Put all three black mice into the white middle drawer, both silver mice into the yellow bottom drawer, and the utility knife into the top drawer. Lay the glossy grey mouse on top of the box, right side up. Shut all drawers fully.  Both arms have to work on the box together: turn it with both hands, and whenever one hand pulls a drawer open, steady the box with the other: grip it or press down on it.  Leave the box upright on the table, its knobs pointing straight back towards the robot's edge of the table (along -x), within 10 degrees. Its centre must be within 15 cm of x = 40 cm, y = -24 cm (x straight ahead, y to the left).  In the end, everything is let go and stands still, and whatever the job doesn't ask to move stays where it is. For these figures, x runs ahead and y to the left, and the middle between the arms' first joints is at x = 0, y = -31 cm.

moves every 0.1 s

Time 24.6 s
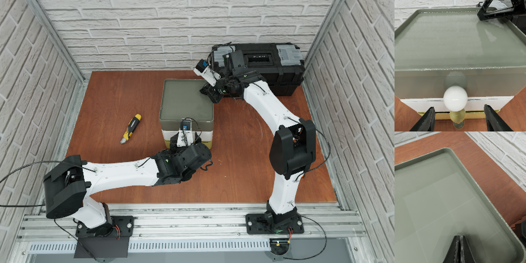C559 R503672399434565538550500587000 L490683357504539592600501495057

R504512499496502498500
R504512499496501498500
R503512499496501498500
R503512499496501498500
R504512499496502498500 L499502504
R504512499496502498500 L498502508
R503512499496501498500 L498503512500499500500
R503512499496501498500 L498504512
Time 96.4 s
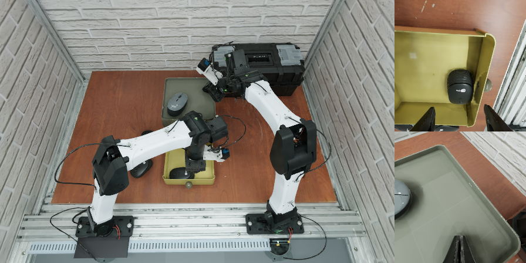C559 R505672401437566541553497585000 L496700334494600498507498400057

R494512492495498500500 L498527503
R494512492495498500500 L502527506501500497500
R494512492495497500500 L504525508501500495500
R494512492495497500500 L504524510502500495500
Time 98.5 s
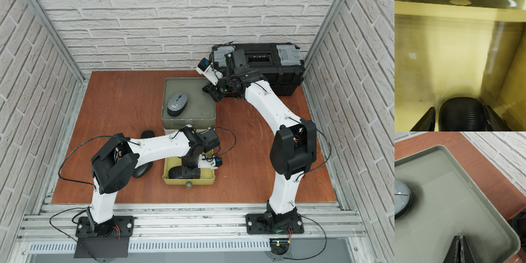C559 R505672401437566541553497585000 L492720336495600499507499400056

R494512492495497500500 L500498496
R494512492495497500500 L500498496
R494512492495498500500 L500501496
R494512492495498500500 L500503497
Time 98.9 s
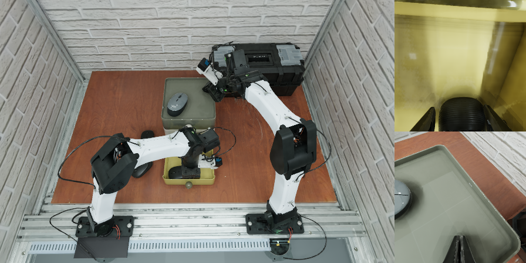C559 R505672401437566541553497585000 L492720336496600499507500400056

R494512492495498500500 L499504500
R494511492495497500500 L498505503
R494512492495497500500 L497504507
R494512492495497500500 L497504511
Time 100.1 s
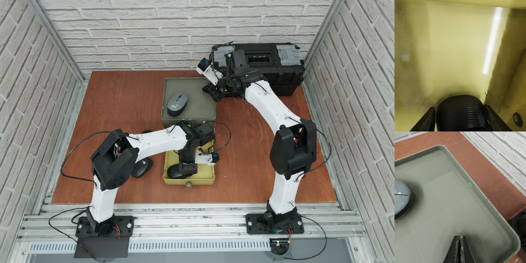C559 R505672401437566541553497585000 L489721339497600492507492401056

R494512492495497500500 L500502528506501501500
R494512492495498500500 L501503524506501501500
R494512492495498500500 L501494519506501502500
R494511492495498500500 L502484518506501502500
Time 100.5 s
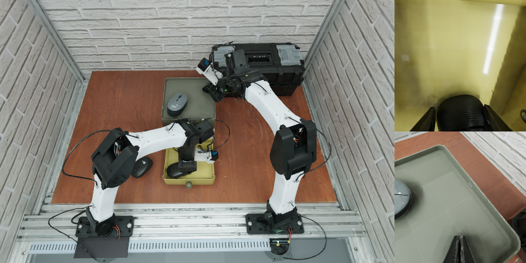C559 R505672401437566541553497585000 L489720341497600492507492401056

R494512492495497500500 L497474515506497499518
R494512492495497500500 L491467512506493496518
R494512492495497500500 L482460507505488492511
R494511492495498500500 L478453506506484489500
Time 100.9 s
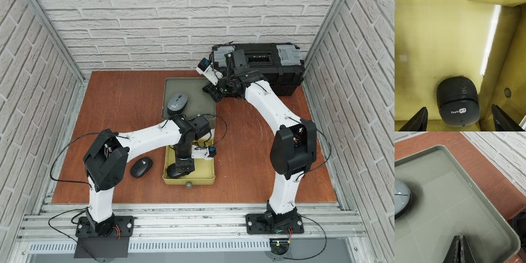C559 R505672401437566541553497585000 L486712340502600491513491401074

R494512492495498500500 L480457506505484489500
R494511492495498500500 L484465506505485491500
R494512492495497500500 L491481509504490495500
R494512492495497500500 L495491511504494498500
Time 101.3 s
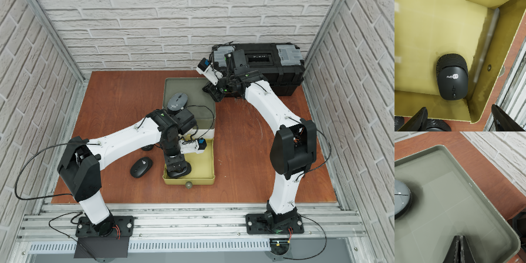C559 R505672401437566541553497585000 L481702337512599491524489403074

R494512492495497500500 L499496514505496499500
R494511492495498500500 L500497515506497500500
R494512492495498500500 L499497516507497500500
R494512492495498500500 L500497516507498500500
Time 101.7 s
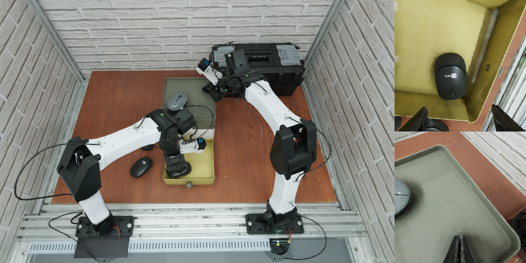C559 R505672401437566541553497585000 L481702337512599491525488404074

R494511492495497500500 L500497516507498500500
R494512492495497500500 L501496514506499500500
R494512492495497500500 L502496511505499499500
R494512492495498500500 L503496508504500499500
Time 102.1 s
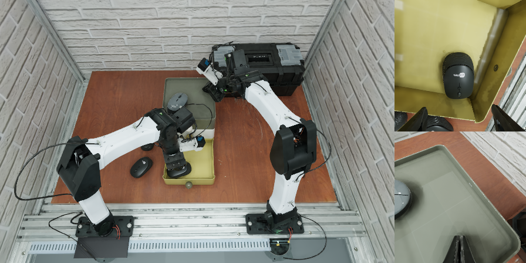C559 R505672401437566541553497585000 L480702340511599495527492404074

R494512492495498500500 L503497505
R494512492495498500500 L503497503
R494512492495497500500 L502498501
R494512492495497500500
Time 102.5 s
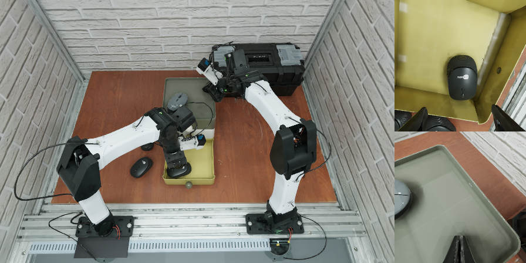C559 R505672401437566541553497585000 L481701341512599497527494404074

R494512492495497500500
R494511492495498500500
R494511492495498500500
R494512492495498500500
R494512492495498500500
R494511492495497500500
R494512492495498500500
R494511492495498500500
R494512492495497500500
R495512493495498500500 L500509497499499500500
R494512492495497500500 L500519496
R494511492495498500500 L501531494497498500500
R494512492495497500500 L500540492496497501500
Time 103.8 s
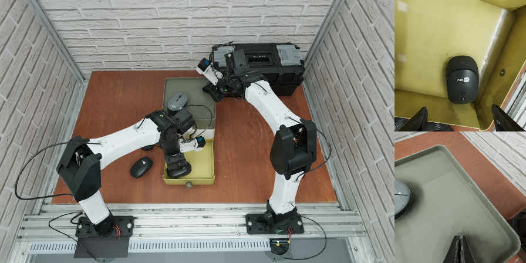C559 R505672401437566541553497585000 L480705341512599497527494404074

R494512492495497500500 L502539494497497500500
R494512492495497500500 L503539495497498500500
R494511492495498500500 L503537495497498500500
R494512492495498500500 L502535496497499500500
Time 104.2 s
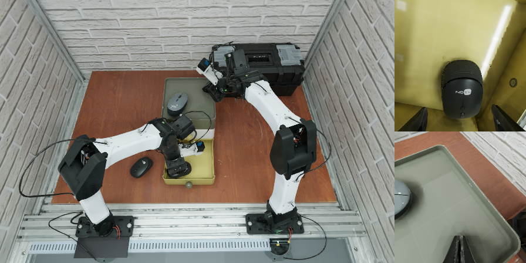C559 R505672401437566541553497585000 L480713340513599497529493405074

R494512492495498500500 L501530495497499501500
R494512492495497500500 L500526495
R494512492495497500500 L500521495497499501500
R494512492495497500500 L499518494497500502500
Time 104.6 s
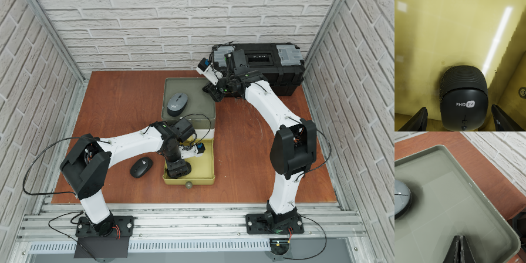C559 R505672401437566541553497585000 L481717340514599498529494405074

R494511492495498500500 L498516494496500502500
R494512492495498500500 L497516493496500502500
R494512492495498500500 L496516493496500503495
R494512492495497500500 L496516493496500503495
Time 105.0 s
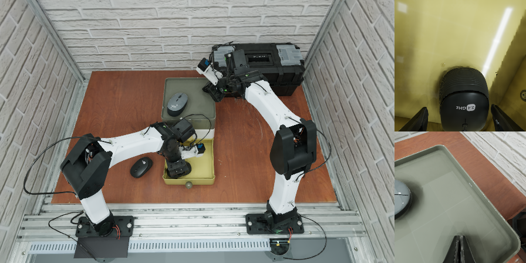C559 R505672401437566541553497585000 L481718340514599497529493405072

R494512492495497500500 L497513493496500503491
R494512492495497500500 L498508495497500501491
R494512492495498500500 L500502498499499500491
R494511492495498500500 L499502499499499500491
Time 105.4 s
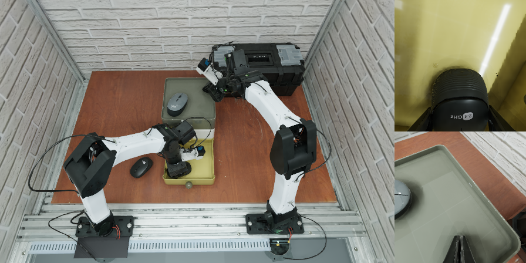C559 R505672401437566541553497585000 L481720339513599495529491405060

R494512492495498500500 L499501499499499501491
R494512492495497500500 L498501499499500501491
R494511492495497500500 L498501499499500501495
R494511492495497500500 L498501499500500501495
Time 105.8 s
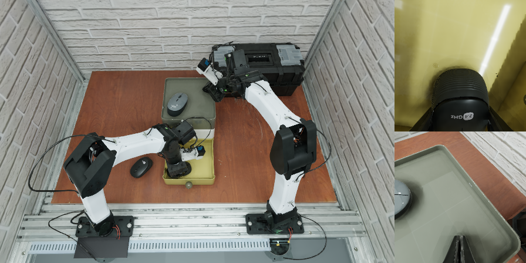C559 R505672401437566541553497585000 L481720339513599495530491405058

R494512492495498500500 L499490501500500501495
R494512492495498500500 L500479502500500501506
R494512492495498500500 L500457504
R494512492495497500500 L501438506
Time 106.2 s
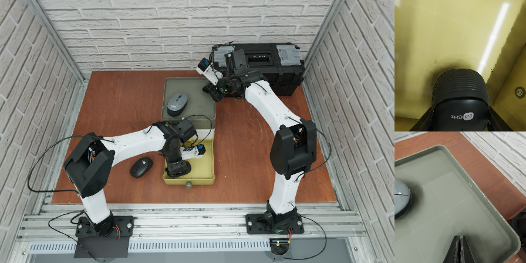C559 R505672401437566541553497585000 L481715339512599493530490405058

R494512492495497500500 L491430503501494499500
R494512492495497500500 L477429498501488499500
R494512492495498500500 L453438494500482500500
R494512492495498500500 L439444495501479500500
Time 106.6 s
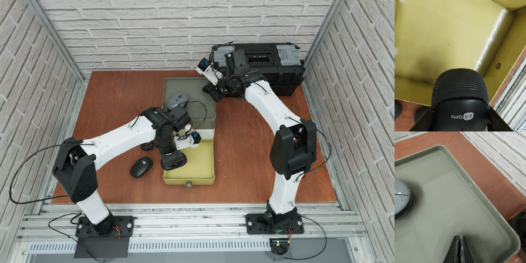C559 R505672401437566541553497585000 L475699340513599495540490409058

R494511492495498500500 L431457501501478500500
R494512492495497500500 L427471502501480500500
R494512492495497500500 L427486506500482501500
R494511492495497500500 L429495510501485500500
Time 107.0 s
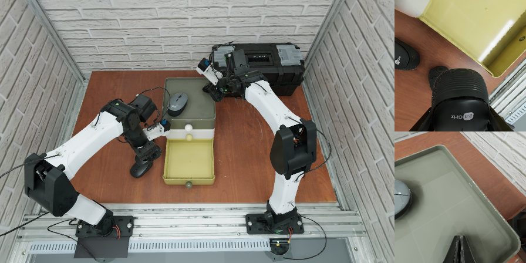C559 R505672401437566541553497585000 L452692343513599497563489423058

R494512492495498500500 L434502516502487499500
R494511492495498500500 L438508519503489499500
R494512492495498500500 L444516524504489499500
R494512492495497500500 L449522528506489499500
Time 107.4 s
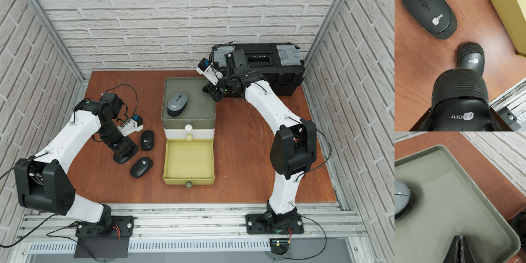C559 R505672401437566541553497585000 L430697347513599497577488438058

R494511492495498500500 L463530527506489499500
R494511492495498500500 L475536524506489499500
R494512492495497500500 L489535518507494499500
R495512492495498500500 L497532516508498500500
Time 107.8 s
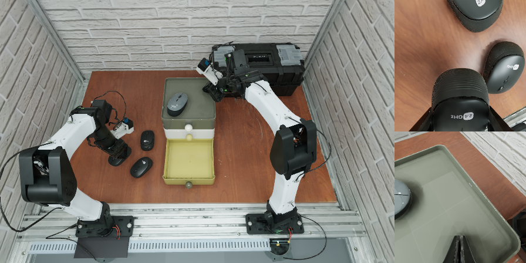C559 R505672401437566541553497585000 L422710350513599496583487446058

R494512492495498500500 L499527515508499500500
R494512492495498500500 L499524516508499500500
R494512492495497500500 L499517515507499500500
R494512492495497500500 L499510514507500500500
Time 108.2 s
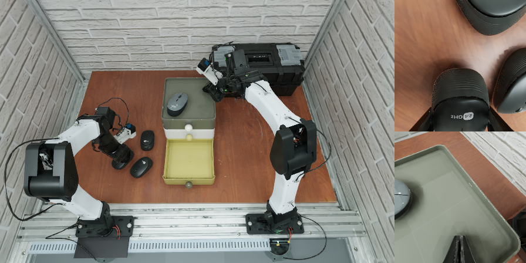C559 R505672401437566541553497585000 L422720351513599498584488446058

R494512492495497500500 L499505513506500500500
R494512492495498500500 L499504511506500500500
R494511492495498500500 L499505508505500500500
R494512492495498500500 L499506506504500500500
